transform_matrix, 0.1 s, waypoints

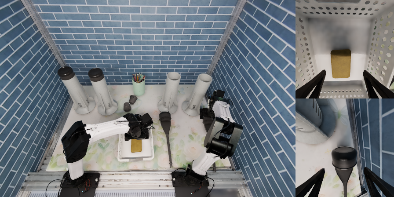R 346 -494 110, 22 -27 -94, -18 -96 24, 91. L 225 -6 76, 18 -4 -98, 5 -100 5, 91. Camera -128 -57 881, 64 -2 -77, -1 -100 1
right matrix: 0.960 -0.176 0.217 0.346 -0.114 -0.956 -0.271 -0.494 0.255 0.236 -0.938 0.110; gripper: 0.091
left matrix: 0.983 0.046 0.176 0.225 0.053 -0.998 -0.037 -0.006 0.174 0.046 -0.984 0.076; gripper: 0.091

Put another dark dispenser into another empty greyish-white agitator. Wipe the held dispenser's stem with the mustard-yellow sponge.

right matrix: 0.960 -0.181 0.214 0.347 -0.119 -0.954 -0.275 -0.494 0.254 0.238 -0.937 0.111; gripper: 0.092
left matrix: 0.989 0.054 0.140 0.220 0.054 -0.999 0.010 0.004 0.140 -0.002 -0.990 0.065; gripper: 0.092
